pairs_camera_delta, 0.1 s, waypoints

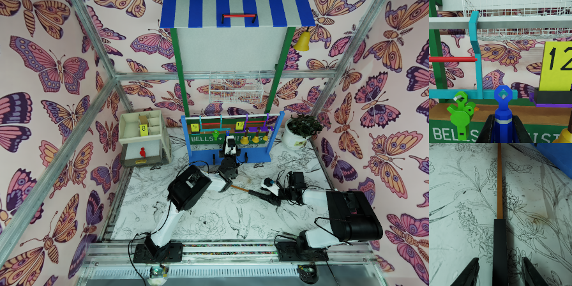R 242 255 901, -75 15 64, 35 -73 58, 42. L 67 -24 892, -7 -89 45, 100 -6 4, 15. Camera 903, -1 -63 -78

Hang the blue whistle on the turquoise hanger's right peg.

R: position x=+0 y=+1 z=-1 rotation rx=-0.6 ry=-0.3 rz=+0.4 grip=+1 | L: position x=+3 y=+0 z=+8 rotation rx=+0.6 ry=+0.3 rz=+0.8 grip=-5
